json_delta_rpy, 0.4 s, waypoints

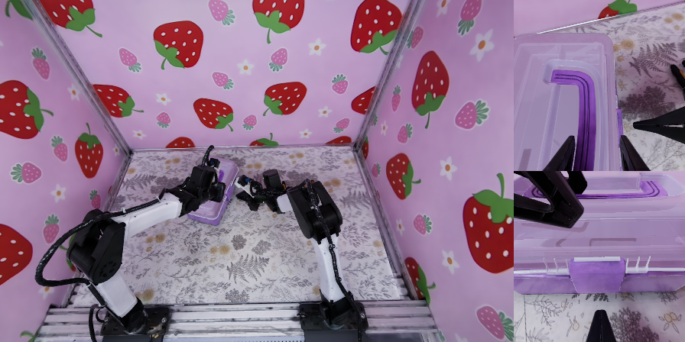R 428 -7 55, 29 87 -41, 95 -32 -1, 0. L 428 66 133, 71 -22 -67, -31 -95 -1, 42. Camera -121 -100 900, 63 2 -78, -2 -100 -3

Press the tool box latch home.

{"right": {"position": {"x": 3.0, "y": 10.0, "z": -1.0}, "rotation": {"roll": 0.0, "pitch": 0.1, "yaw": 0.7}}, "left": {"position": {"x": -1.9, "y": 0.5, "z": -4.8}, "rotation": {"roll": 0.5, "pitch": 0.6, "yaw": -0.6}, "grip": 0.00}}
